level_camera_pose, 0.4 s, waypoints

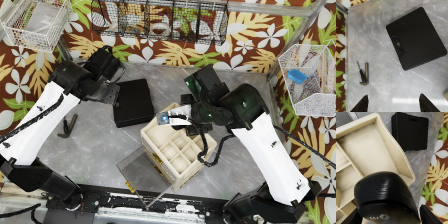R 68 542 314, -31 86 40, -16 -46 87, 68. L -209 583 426, -13 84 53, 96 23 -15, 66. Camera 887, 2 86 52, 100 -3 0
R517635328469586540484454587068 L448646357487584553596523485066

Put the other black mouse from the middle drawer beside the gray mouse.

R534639346475588541498457590028
